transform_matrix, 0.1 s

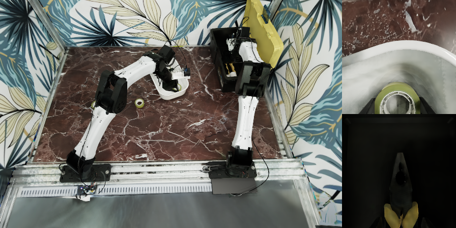R 605 -386 25, 46 7 -89, 10 -99 -2, 41. L 423 -88 28, 0 -51 -86, -100 -1 0, 47. Camera -174 -34 842, 47 -2 -88, -3 -100 1
right matrix: 0.883 0.098 0.460 0.605 0.076 -0.995 0.067 -0.386 0.464 -0.024 -0.886 0.025; gripper: 0.041
left matrix: 0.007 -1.000 0.003 0.423 -0.858 -0.007 -0.514 -0.088 0.514 0.001 -0.858 0.028; gripper: 0.047

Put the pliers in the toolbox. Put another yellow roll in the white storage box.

right matrix: 0.849 0.090 0.521 0.618 0.081 -0.996 0.041 -0.392 0.522 0.007 -0.853 0.034; gripper: 0.021
left matrix: 0.015 -1.000 0.022 0.428 -0.855 -0.024 -0.519 -0.091 0.519 -0.011 -0.855 0.027; gripper: 0.035
